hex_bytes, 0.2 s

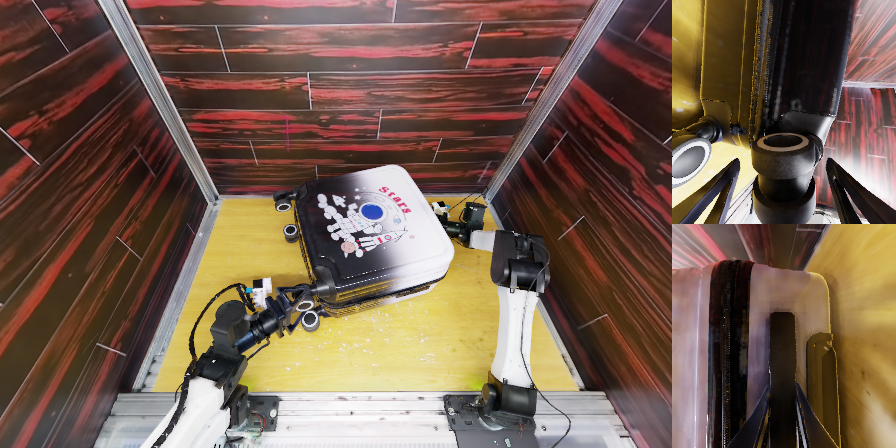R 285 728 585, -96 7 26, 7 100 1, 23. L -86 637 268, 76 20 61, 14 -98 15, 91. Camera 797, -1 78 63, 100 1 0

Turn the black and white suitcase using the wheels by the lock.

7F880880580A7F5807FFF7ED7D07F482E7D87EE044
